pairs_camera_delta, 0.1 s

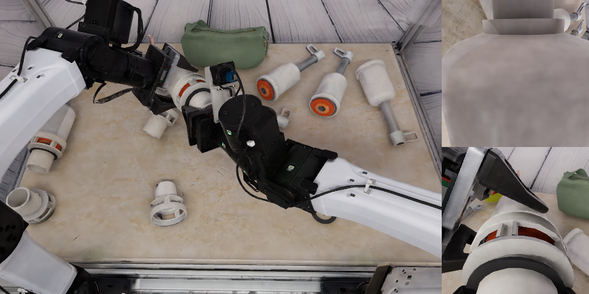R -35 -77 545, -52 -54 67, 86 -31 41, 63. L -79 -129 595, 68 7 73, 46 -82 -35, 72. Camera 695, -1 -47 -88

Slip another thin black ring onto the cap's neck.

R: grip=-14 | L: grip=-18
